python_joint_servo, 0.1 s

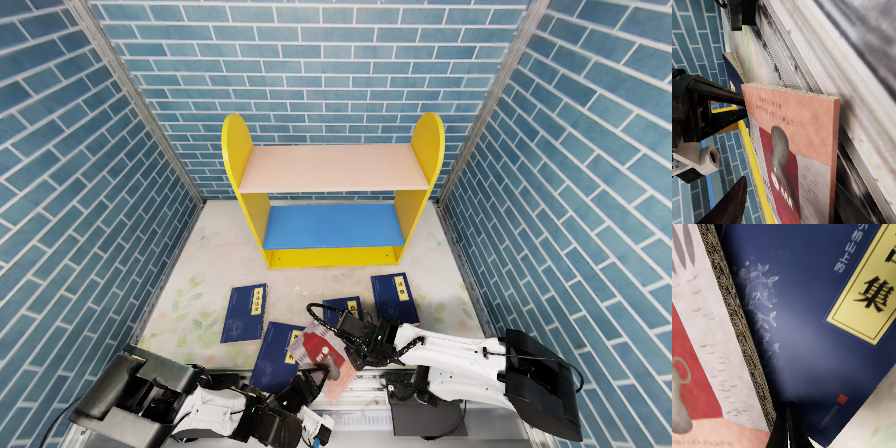R joints 64 68 28 -39 0 32, 88 -132 30, 9 17 -98, 53 -84 -10, 0. L joints -107 99 21 35 -46 56, 26 -24 36, 54 -69 -47, -27 39 -88, 58. Camera -57 -58 801, 64 -1 -77, -1 -100 1
right.servo_j([1.109, 1.187, 0.490, -0.680, 0.001, 0.557])
right.gripper.move(0.000)
left.servo_j([-1.861, 1.736, 0.361, 0.610, -0.809, 0.985])
left.gripper.move(0.058)

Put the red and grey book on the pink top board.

right.servo_j([1.105, 1.172, 0.488, -0.693, 0.002, 0.553])
left.servo_j([-1.859, 1.724, 0.385, 0.592, -0.787, 1.013])
left.gripper.move(0.040)
